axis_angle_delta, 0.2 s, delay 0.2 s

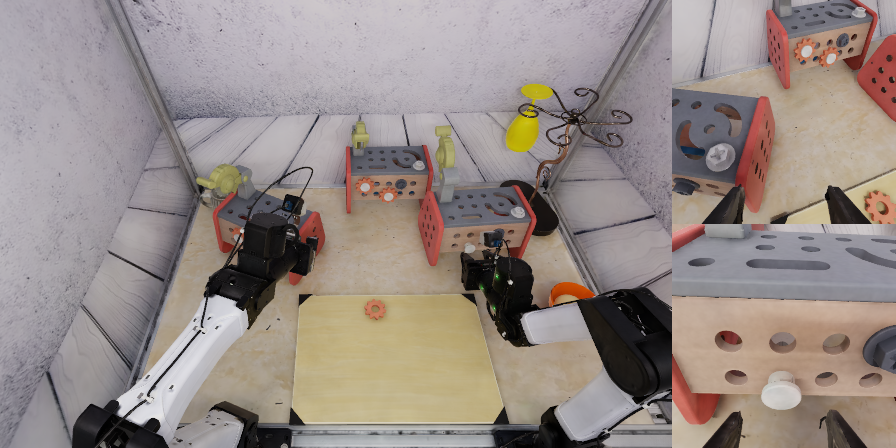R 407 -230 94, 94 8 -33, 8 -100 0, 51. L 350 186 239, 82 -28 -50, -32 -95 0, 50. Camera -125 94 848, 65 2 -76, 1 -100 -2

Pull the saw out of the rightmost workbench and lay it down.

right position: 1.4 0.2 -0.3; rotation: -0.15 0.15 -0.98 0.5; gripper: 5.2
left position: 0.0 0.0 0.0; gripper: 5.0
